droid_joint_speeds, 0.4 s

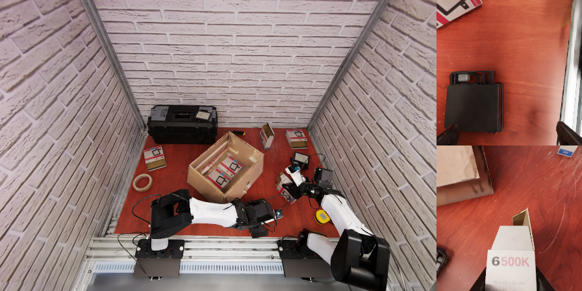R joints -14 62 29 -24 -32 -39, 270 -284 102, 59 39 -71, 56 -83 1, 38. L joints -78 105 65 -16 -8 8, 111 -133 75, 24 -52 -82, -97 -16 -18, 92. Camera -128 71 893, 63 -1 -78, 0 -100 2

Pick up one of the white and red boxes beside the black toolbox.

[0.00, 0.00, 0.00, 0.01, 0.00, 0.00, 0.62, 0.00, 0.00, 0.00, 0.00, 0.00, 0.00, 0.00]
